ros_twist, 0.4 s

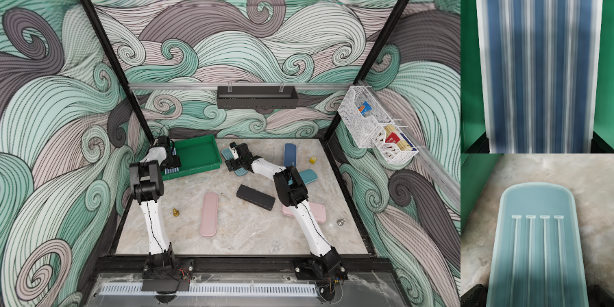R 558 33 14, 61 35 -71, 51 -86 0, 93. L 505 399 25, 31 10 -95, 30 -95 0, 74. Camera -128 50 895, 65 1 -76, 1 -100 -1

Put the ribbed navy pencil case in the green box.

right_twist: {linear: {x: 0.000, y: 0.000, z: 0.000}, angular: {x: 0.00, y: 0.00, z: 0.00}}
right_gripper: {position: 0.093}
left_twist: {linear: {x: 0.001, y: 0.000, z: 0.001}, angular: {x: 0.00, y: 0.00, z: 0.00}}
left_gripper: {position: 0.034}
